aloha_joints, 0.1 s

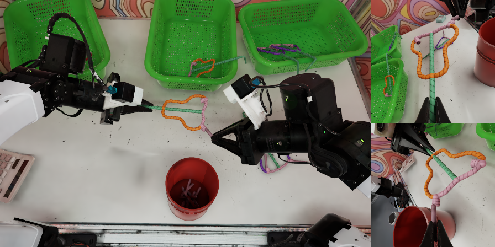R joints 33 59 48 -32 -33 11, 195 -69 208, 22 80 -56, 66 -54 -52, 5. L joints -14 85 59 -34 61 78, 280 83 187, 3 -91 -42, -93 12 -33, 7. Camera -16 15 690, 45 -3 -89, -1 -100 3
[-0.249, 1.492, 1.030, -0.588, 1.057, 1.364, 0.07, 0.580, 1.027, 0.837, -0.564, -0.582, 0.197, 0.05]

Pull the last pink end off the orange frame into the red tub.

[-0.231, 1.498, 1.033, -0.591, 1.014, 1.369, 0.05, 0.557, 0.970, 0.797, -0.665, -0.588, 0.165, 0.01]
